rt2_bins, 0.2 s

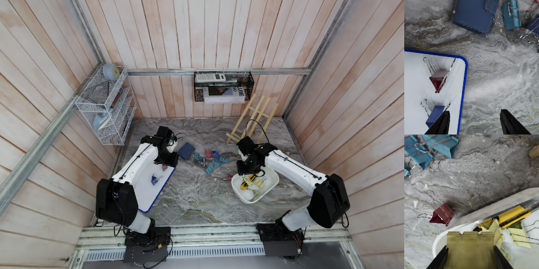R 259 -159 109, 17 8 -98, 13 -99 -6, 49. L 308 214 132, 20 -13 -97, -31 -95 7, 55. Camera -121 65 884, 63 -2 -78, -3 -100 0

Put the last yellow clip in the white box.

0 129 98 121 122 112 160 236 137 107 125 137 110 58 106
